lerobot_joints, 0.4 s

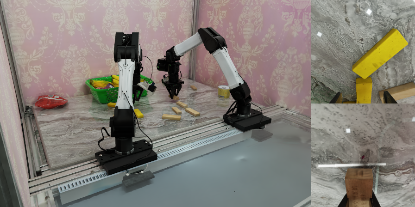R joints 20 124 94 -61 0 22, 376 -165 35, -4 -1 -100, -3 -100 2, 24. L joints -31 127 107 -73 0 113, 356 89 66, -4 4 -100, -59 80 6, 48. Camera -706 584 492, 81 -47 -36, -50 -86 -1
{"right_j1.pos": 20.5, "right_j2.pos": 123.9, "right_j3.pos": 93.8, "right_j4.pos": -61.0, "right_j5.pos": -0.2, "right_j6.pos": 21.7, "right_grip.pos": 25, "left_j1.pos": -30.9, "left_j2.pos": 127.3, "left_j3.pos": 106.8, "left_j4.pos": -72.6, "left_j5.pos": -0.3, "left_j6.pos": 112.6, "left_grip.pos": 51}

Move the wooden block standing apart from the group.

{"right_j1.pos": 20.4, "right_j2.pos": 122.5, "right_j3.pos": 93.2, "right_j4.pos": -59.8, "right_j5.pos": -0.3, "right_j6.pos": 20.4, "right_grip.pos": 12, "left_j1.pos": -29.7, "left_j2.pos": 127.6, "left_j3.pos": 106.5, "left_j4.pos": -69.4, "left_j5.pos": -7.1, "left_j6.pos": 115.0, "left_grip.pos": 51}
